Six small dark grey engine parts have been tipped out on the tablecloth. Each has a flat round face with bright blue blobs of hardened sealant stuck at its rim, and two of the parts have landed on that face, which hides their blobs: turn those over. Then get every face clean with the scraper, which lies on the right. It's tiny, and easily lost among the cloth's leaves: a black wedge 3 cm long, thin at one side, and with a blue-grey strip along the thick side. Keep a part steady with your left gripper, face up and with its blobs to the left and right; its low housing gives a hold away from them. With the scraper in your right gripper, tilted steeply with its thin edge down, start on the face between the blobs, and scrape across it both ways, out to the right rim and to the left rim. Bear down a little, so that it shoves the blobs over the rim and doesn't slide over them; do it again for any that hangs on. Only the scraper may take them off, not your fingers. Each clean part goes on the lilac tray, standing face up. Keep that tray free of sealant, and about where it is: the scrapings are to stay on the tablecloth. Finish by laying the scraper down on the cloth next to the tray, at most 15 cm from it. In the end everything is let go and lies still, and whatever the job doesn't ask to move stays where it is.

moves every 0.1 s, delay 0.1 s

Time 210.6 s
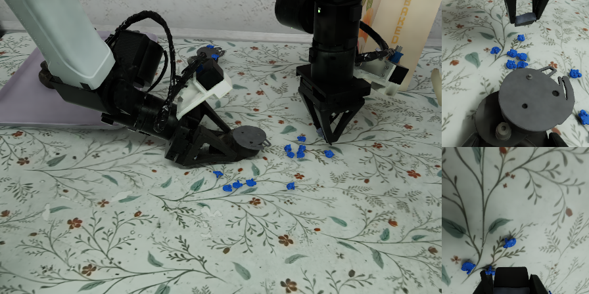C541 R544592367511599490527487405029 L508600367591542502506493400054

R454469514502496535490 L501481505508502497490
R452469512499498539490 L504459508513506492490
R470482506497500527490 L496450504510505494490
R485494503496500515490 L489442501508504495490
R494499503498500506490 L488451504507502496490
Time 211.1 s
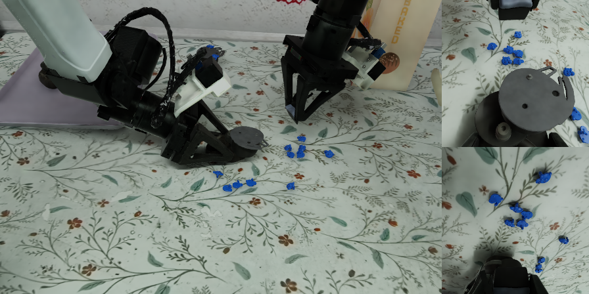C541 R531584369476597491534499406029 L506598365589546500506488401054

R499500503 L490466505507501497490
R502501505 L497480505507502496490
R503501505 L502486505507503496490
R503501506 L504482507510504494490
R503502504 L505480508511504493490
